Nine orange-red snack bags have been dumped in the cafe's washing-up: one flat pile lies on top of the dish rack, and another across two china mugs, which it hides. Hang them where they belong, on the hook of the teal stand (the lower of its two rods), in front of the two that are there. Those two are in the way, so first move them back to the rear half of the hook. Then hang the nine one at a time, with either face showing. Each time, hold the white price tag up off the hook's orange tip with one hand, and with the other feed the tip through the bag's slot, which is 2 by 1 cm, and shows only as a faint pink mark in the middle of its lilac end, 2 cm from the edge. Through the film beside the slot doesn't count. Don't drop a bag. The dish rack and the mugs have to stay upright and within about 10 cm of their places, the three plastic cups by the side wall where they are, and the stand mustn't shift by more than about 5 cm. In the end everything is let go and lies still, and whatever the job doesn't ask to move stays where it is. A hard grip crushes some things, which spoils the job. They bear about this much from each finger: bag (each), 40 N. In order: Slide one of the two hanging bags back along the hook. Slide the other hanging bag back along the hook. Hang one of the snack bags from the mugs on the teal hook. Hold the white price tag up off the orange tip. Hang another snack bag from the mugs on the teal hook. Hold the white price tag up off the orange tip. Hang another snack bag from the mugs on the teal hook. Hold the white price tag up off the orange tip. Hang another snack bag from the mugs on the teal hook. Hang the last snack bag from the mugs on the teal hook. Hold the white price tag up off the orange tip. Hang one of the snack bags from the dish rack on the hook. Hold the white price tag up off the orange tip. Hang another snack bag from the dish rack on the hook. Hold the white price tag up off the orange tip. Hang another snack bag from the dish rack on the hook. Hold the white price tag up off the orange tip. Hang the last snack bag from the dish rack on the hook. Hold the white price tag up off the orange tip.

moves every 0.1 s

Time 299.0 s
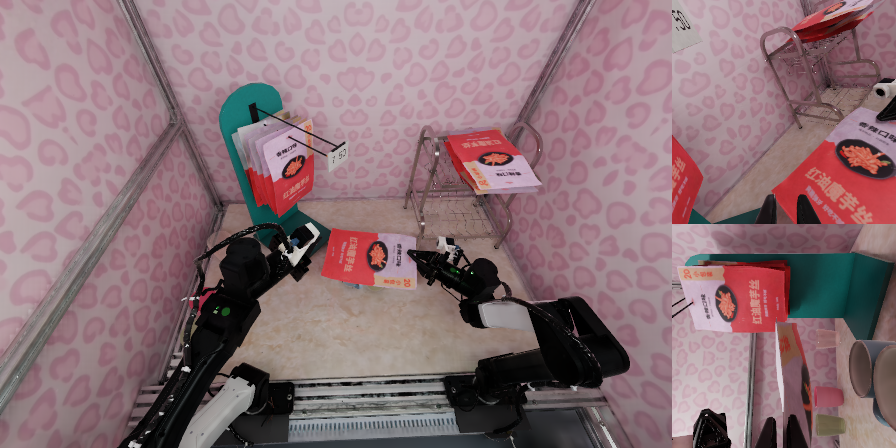C550 R549667363420496560497600503005 L490627347568510573565539435014

R499475494500518501500 L516504485515491508500
R500478494500517501500 L513501487514491507500
R500475494501517501500 L512501488514491506530
R502474494501519501500 L512500488515490506530
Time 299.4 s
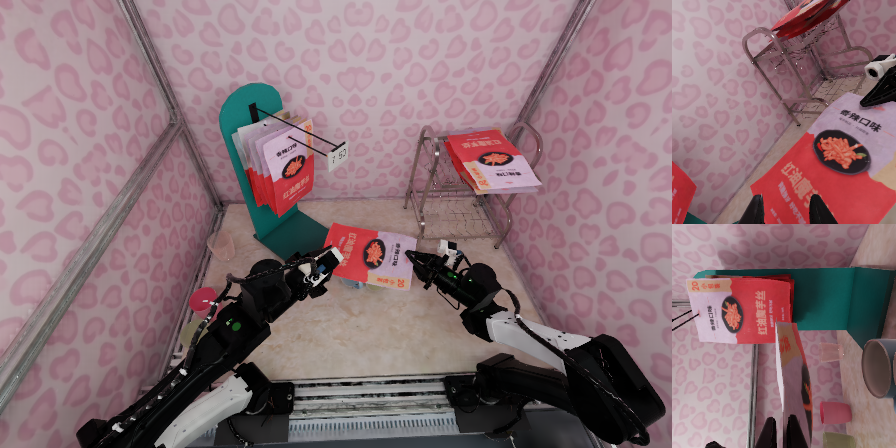C550 R546662359428499570499600501005 L499633339567510573559552439035

R503474496502517501500 L509498490513491504516
R503466494504518502500 L511497488513491504500
R503458495506519503500 L512496488514491503500
R503454496507517504500 L512497489512492502500
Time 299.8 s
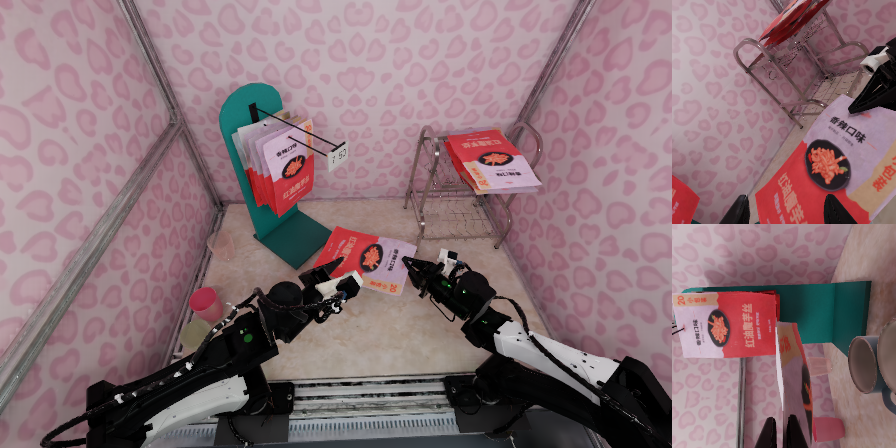C550 R544663354438507578505600495005 L507637332567508574554563444043

R504444496510517507500 L512499490511492503500
R506442497510517508500 L510497492511491502500
R505442496511516509500 L510496491510492501500
R506444497511513509500 L507495493508494500500
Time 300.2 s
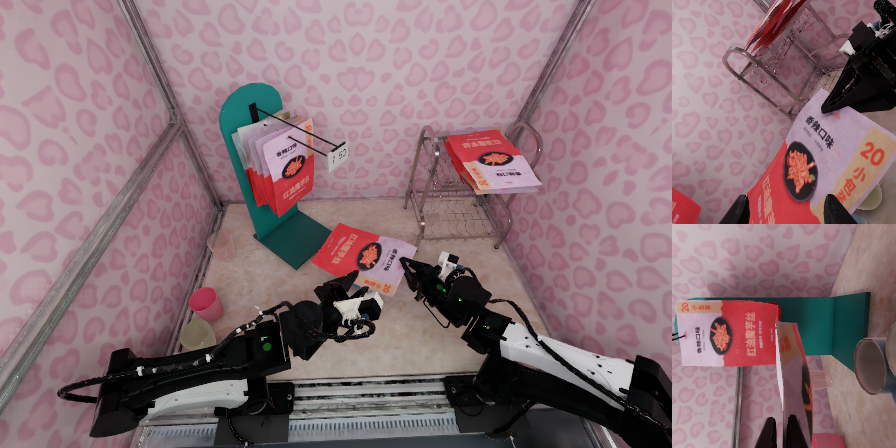C550 R541658352447508584508600495005 L514642327565508576549572451043

R509448501511511510500 L503491497507493498500
R510452503510508511500 L502491497506494498500
R509454502510505512500 L503494496506496498500
R505454500510502512500 L503495497505496499500
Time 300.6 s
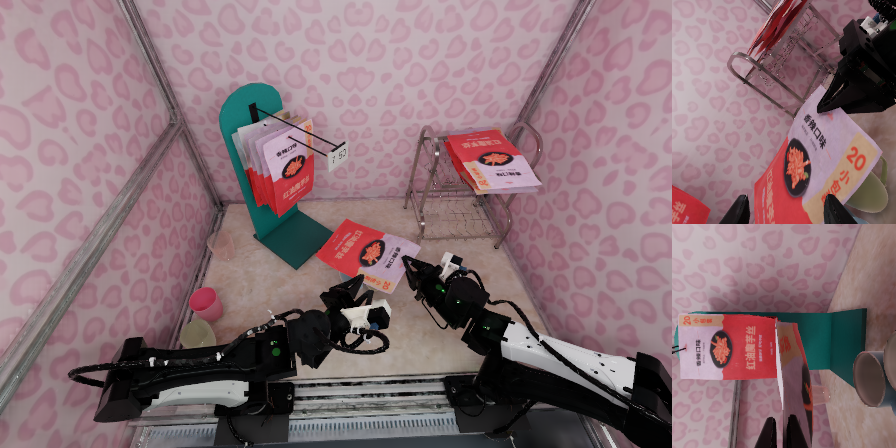C550 R543658353454509588510599495005 L516642325563505578549575456043

R503453499511501512500 L502495497504497498500
R502452499511500513500 L503494496503497498500
R502455499510500512500 L502494496503498498500
R501464498509500511500 L503496496503498498500
